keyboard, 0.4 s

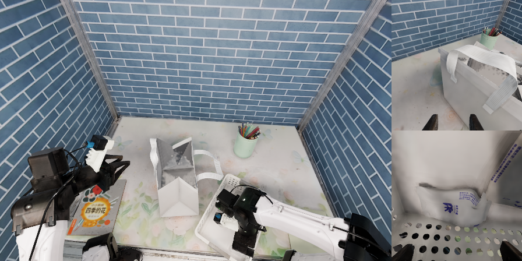R 196 740 167, 19 98 -9, 40 1 92, 92. L -224 487 317, 56 40 72, 80 -4 -60, 33. Camera 816, 1 73 68, 100 -1 0

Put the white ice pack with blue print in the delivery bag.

-
